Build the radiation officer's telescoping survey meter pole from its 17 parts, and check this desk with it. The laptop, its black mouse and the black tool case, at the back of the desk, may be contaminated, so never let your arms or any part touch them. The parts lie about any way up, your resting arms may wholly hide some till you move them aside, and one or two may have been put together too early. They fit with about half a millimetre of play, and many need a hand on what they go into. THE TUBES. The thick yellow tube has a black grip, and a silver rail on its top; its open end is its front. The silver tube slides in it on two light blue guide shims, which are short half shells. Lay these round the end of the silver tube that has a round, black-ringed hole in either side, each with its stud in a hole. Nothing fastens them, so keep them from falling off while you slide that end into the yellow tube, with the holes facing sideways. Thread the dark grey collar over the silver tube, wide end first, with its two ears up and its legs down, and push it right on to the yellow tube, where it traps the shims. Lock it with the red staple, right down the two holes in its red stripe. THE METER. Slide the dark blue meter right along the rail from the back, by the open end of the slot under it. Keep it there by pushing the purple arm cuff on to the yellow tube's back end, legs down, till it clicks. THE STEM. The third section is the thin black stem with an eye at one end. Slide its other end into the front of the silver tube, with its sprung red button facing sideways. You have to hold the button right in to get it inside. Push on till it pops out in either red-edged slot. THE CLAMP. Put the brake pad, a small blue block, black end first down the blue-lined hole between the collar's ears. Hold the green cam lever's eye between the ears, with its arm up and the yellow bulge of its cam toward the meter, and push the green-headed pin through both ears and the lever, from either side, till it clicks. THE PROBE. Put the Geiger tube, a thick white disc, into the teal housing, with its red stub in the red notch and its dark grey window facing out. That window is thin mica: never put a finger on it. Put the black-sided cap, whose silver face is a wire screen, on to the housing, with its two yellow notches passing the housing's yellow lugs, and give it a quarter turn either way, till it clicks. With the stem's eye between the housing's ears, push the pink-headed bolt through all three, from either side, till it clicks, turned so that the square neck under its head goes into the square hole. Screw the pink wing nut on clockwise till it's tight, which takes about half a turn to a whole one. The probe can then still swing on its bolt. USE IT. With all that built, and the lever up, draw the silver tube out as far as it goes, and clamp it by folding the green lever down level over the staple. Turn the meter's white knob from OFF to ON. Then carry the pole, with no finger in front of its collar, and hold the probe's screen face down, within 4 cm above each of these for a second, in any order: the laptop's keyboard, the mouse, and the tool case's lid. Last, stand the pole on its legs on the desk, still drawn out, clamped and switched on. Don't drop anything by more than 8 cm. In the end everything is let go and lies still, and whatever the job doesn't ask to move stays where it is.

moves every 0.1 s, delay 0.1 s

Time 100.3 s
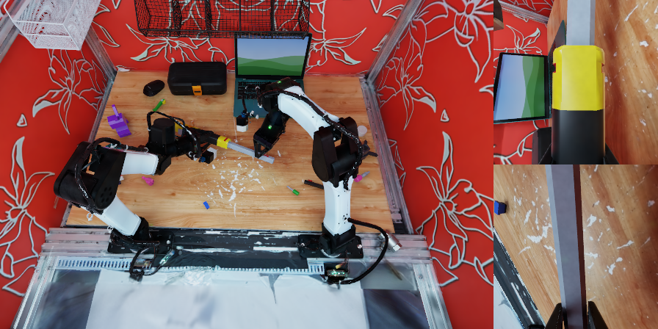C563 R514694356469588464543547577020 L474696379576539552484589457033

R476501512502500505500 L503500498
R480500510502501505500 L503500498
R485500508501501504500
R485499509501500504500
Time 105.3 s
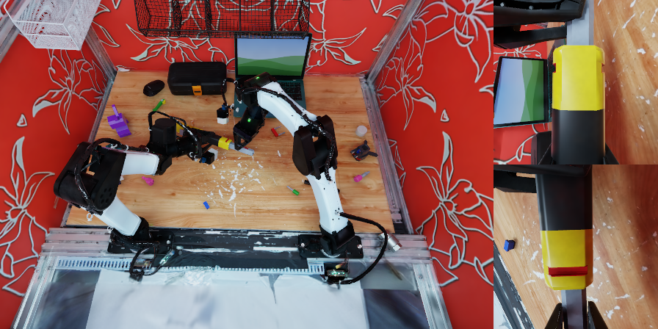C563 R497695364464587466540548578020 L476696378577539550483589457033

R503500498 L498501502
R503500498 L498500502
R503499499 L499500502
R503499499 L499499502
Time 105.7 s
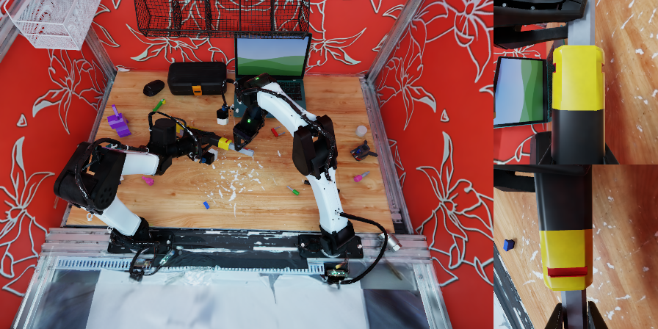C563 R497696364464587465540548578020 L476696378577539550483589457033

R502498499 L499499502
R502498499 L499499502
R502498499 L499499502
R502498499 L499499502
R502498499 L499499502
R499498501499499499500 L499499502
R496498502 L499499502
R493499504499498499500 L499499502
R488504505 L499502500
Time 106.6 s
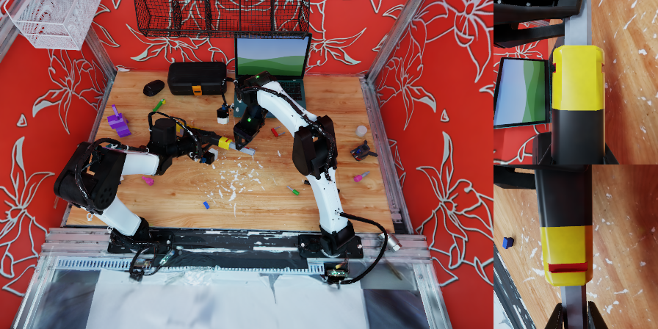C563 R498694364467588466541546579020 L476695378578538550484589458033

R486507504497498501500 L498504499
R484508504498499503500 L499504499
R483509504499501504500 L500504498
R484509505500501505500 L500503498
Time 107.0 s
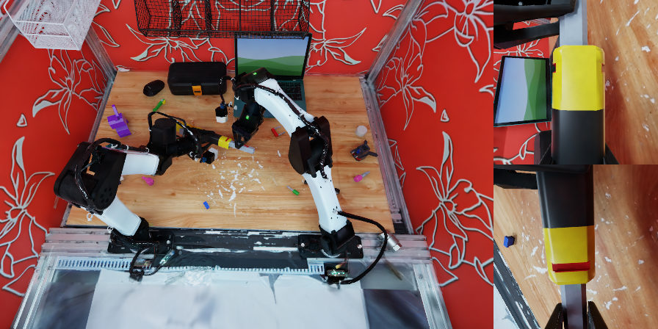C563 R498693365469588465542546578020 L476695379577538551484589458033

R484509506500502505500 L500503498
R485509506500501505500 L500502498
R485509506500501505500 L501502498
R485509506500501505500 L500502498
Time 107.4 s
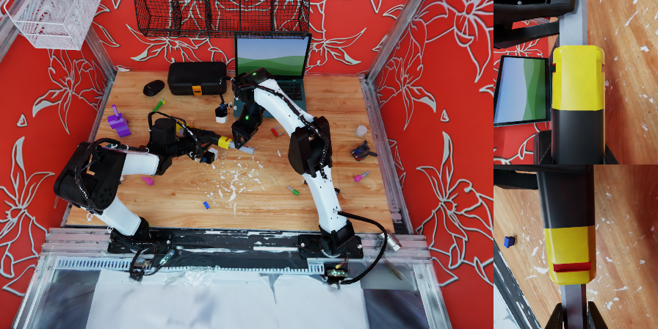C563 R497693365469588464543546578020 L476695379577538551484589458033

R485509506500501505500 L500502499
R487508505500501505500
R489506505501501504500
R494502504 L501498500
